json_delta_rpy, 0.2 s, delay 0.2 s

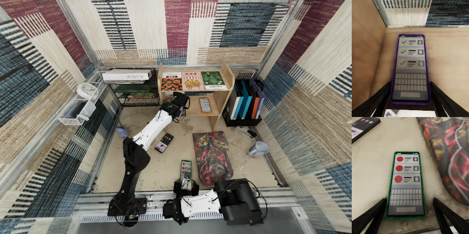R 102 -24 17, 73 -15 -67, -17 -99 3, 89. L 497 19 223, 70 -1 -71, -2 -100 -1, 70. Camera -24 37 799, 63 -2 -78, -5 -100 -1

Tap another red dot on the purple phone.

{"right": {"position": {"x": 0.3, "y": 0.4, "z": -1.9}}, "left": {"position": {"x": -0.4, "y": 0.5, "z": 2.5}, "rotation": {"roll": 0.1, "pitch": 0.1, "yaw": -0.2}, "grip": 0.91}}
